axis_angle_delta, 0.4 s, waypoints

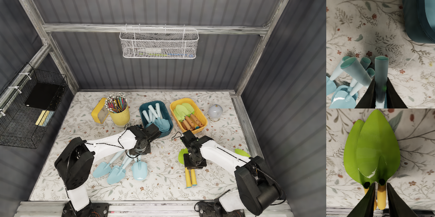R 195 -192 32, 1 1 -100, 3 -100 -1, 27. L 274 80 52, 25 14 -96, 12 -99 -11, 21. Camera -106 -40 893, 62 -1 -79, -1 -100 0

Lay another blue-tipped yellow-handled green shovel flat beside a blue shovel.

right position: -0.1 -0.3 -0.8; rotation: -0.64 0.68 0.35 1.4; gripper: 2.7
left position: 0.3 -0.3 4.8; rotation: -0.73 -0.68 0.01 1.3; gripper: 0.0
